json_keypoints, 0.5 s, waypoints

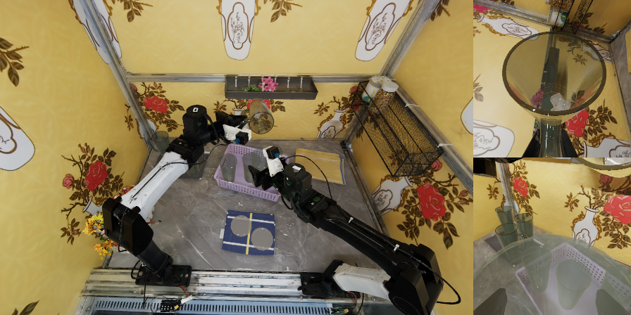R 327 -39 303, 80 56 -22, 58 -82 0, 80. L 428 28 418, 61 -79 -8, -25 -9 -96, 13. Camera -120 16 883, 63 4 -78, 6 -100 -1
{"right": {"points": [231.5, -106.4, 328.8, 298.1, 2.2, 302.6, 356.1, -79.8, 302.8]}, "left": {"points": [355.7, 123.1, 428.3, 424.2, 26.6, 402.3, 432.4, 29.5, 434.2]}}

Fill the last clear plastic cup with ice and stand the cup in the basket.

{"right": {"points": [230.1, -107.3, 331.5, 297.6, 0.8, 306.4, 354.7, -80.5, 306.2]}, "left": {"points": [358.7, 121.5, 428.2, 429.7, 26.1, 409.5, 434.7, 28.1, 428.7]}}
